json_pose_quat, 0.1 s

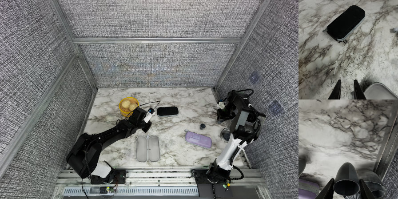R 351 -461 86, -3 0 -100, 1 -100 0, 38. L 309 62 126, 50 -50 -71, -71 -70 0, 20. Camera -125 60 905, 63 0 -77, 0 -100 -1
{"right": {"position": [0.351, -0.461, 0.086], "rotation": [0.002, -1.000, -0.007, 0.017], "gripper": 0.038}, "left": {"position": [0.309, 0.062, 0.126], "rotation": [0.148, 0.853, -0.356, 0.353], "gripper": 0.020}}

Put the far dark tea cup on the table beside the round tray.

{"right": {"position": [0.362, -0.462, 0.054], "rotation": [-0.001, -1.000, 0.010, 0.005], "gripper": 0.035}, "left": {"rotation": [0.148, 0.852, -0.356, 0.354]}}
